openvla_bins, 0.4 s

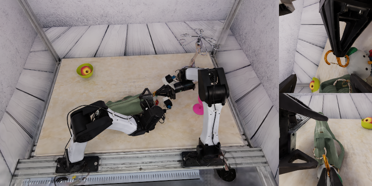R 99 0 931, -96 27 7, -19 -80 57, 3. L 51 17 896, 5 -72 69, 32 67 67, 85. Camera 892, -2 -56 -83

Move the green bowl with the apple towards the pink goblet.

144 107 82 130 148 149 0 93 71 118 106 133 110 255
